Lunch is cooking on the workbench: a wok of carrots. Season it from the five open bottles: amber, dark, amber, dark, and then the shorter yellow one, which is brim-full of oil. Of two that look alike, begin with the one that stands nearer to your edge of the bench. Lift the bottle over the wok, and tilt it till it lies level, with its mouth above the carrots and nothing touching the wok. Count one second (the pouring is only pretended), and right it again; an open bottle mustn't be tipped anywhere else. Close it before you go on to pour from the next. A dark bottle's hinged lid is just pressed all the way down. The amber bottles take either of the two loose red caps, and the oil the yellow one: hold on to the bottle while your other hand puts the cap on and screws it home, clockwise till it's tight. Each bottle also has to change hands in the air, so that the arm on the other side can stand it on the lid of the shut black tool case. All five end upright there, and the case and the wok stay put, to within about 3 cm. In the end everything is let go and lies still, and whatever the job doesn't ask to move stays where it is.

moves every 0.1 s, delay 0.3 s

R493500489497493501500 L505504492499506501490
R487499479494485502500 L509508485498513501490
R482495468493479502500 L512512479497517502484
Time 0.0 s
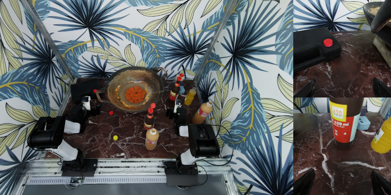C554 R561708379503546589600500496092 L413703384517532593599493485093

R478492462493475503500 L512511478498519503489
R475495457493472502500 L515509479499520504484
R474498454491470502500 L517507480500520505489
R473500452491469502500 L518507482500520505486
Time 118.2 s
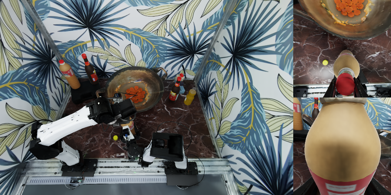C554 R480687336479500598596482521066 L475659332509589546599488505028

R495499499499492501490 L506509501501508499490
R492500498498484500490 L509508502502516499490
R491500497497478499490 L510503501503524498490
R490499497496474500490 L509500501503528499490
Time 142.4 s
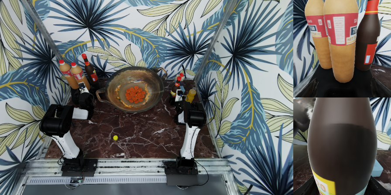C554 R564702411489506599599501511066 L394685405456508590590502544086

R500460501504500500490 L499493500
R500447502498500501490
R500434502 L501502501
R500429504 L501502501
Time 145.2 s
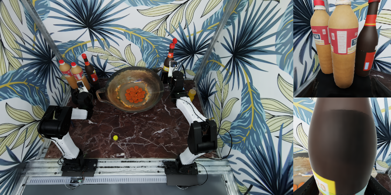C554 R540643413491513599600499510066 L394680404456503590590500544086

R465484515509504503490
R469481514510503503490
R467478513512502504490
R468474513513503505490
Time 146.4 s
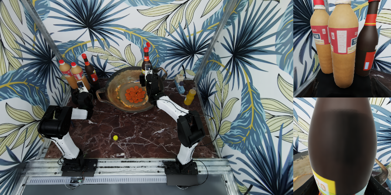C554 R507651413487515598599495513066 L394680405456503590590500544086

R488471511512502507490
R489471511512502507490
R489471512511502507490
R488472511511502507490
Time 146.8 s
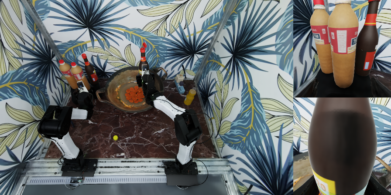C554 R503652413488515598599494513066 L394680405456503590590500544086

R489472511511501507490
R492472510511501507490
R494472510511501507490
R496471510511502507490
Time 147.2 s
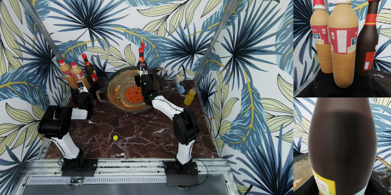C554 R500652413488514598599494513066 L394680405456503590590500544086

R496471510511502507490
R496471510511502507490
R496473508510501506490
R498477504508500505490
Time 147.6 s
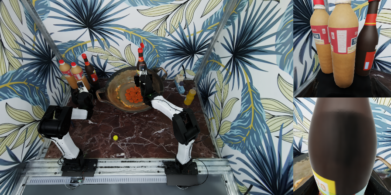C554 R499652414488514598599494513066 L394680405456503590590500544086

R499481502507500504490
R499486501506500504490
R499489501505500503490
R499491501504500503490
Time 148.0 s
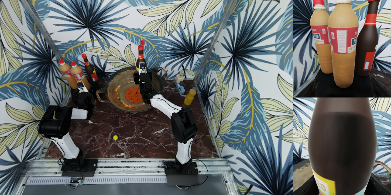C554 R499648416489509599599497512066 L394680405456503590590500544086

R499491500504500503490
R499491500504500503490
R499490500504500503490
R500490500504500503490
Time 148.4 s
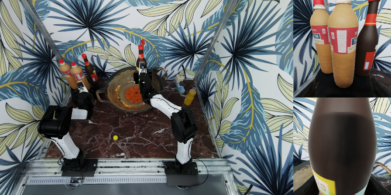C554 R499647416489508599599497511066 L394680405456503590590500544086

R500489500504500503490
R500490500504500502490
R508490501505499494490
R517490502506499486490
R525491503507498479490
R531492502507498475490
R535494500507499473490
R534492496507498472490
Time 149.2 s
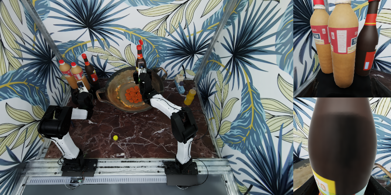C554 R499647417488508599599489512066 L394680405456503590590500544086

R531486493509497472490
R529479491511496473490
R528474491512495473490
R528474491513496474490
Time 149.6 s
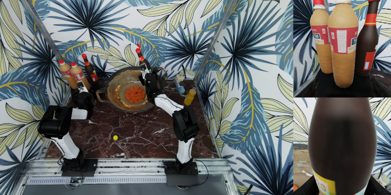C554 R509654420491512599592462512066 L394680405456503590590500544086

R527476492513496473490
R525479491512496473490
R523483491511496473490
R521485491511496473490
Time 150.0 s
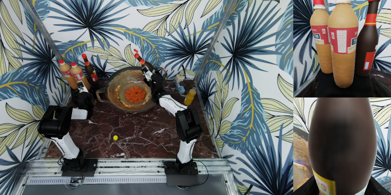C554 R517656421491512599577437514066 L394680405456503590590500544086

R519485491511496472490
R517484491512496473490
R512480490511497481490
R510480490511497483490
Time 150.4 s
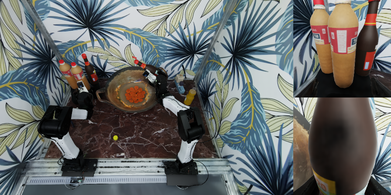C554 R524659421492512599555418514066 L394680405456503590590500544086

R508480490511497484490
R509482490511497484490
R509481491510497489490
R509483491509498488490
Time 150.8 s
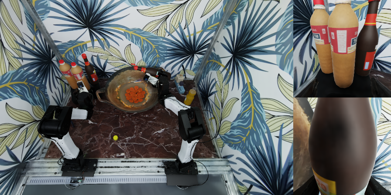C554 R527661421492511599535407513066 L394680405456503590590500544086

R508484492509498487490
R508487491509498484490
R507487491509497480490
R507486492508497477490
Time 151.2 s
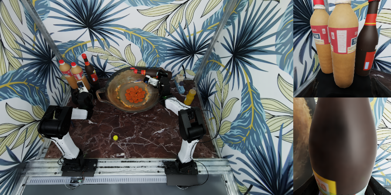C554 R529662421492510599521403512066 L394680405456503590590500544086

R506485492508498482490
R505483492507498489490
R505483492507498496490
R505483492506498499490
